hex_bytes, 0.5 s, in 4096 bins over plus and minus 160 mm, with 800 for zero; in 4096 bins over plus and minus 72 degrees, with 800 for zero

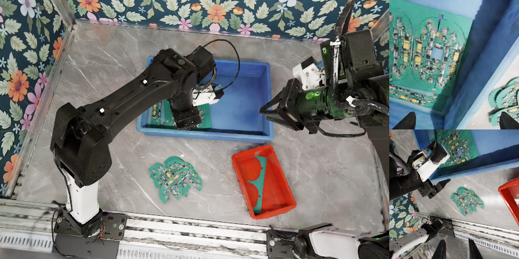R 168 502 249, -54 80 25, 75 59 -30, 18. L -20 698 338, 4 100 4, 35 2 -94, 82. Camera 824, 2 92 38, 100 -2 0

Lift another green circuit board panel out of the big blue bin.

82A70A80084A81380CCE890A5888F97F48178AF203
